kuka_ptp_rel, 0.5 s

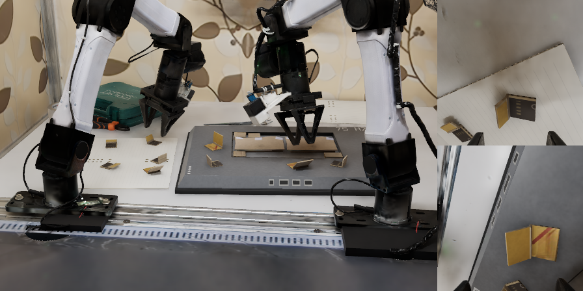R joints 38 104 77 -84 -3 -79, 184 -147 100, -33 -17 -93, 83 41 -37, 59. L joints -25 119 89 -64 -17 0, 366 196 47, 7 29 -95, -41 -86 -29, 46. Camera -973 -93 534, 93 10 -37, 10 -99 0

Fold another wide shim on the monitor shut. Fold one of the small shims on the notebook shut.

R: GRIP(60.4)
L: PTP_REL {A1 0.09, A2 -0.04, A3 -0.02, A4 0.06, A5 0.32, A6 0.08}
L: GRIP(46.2)
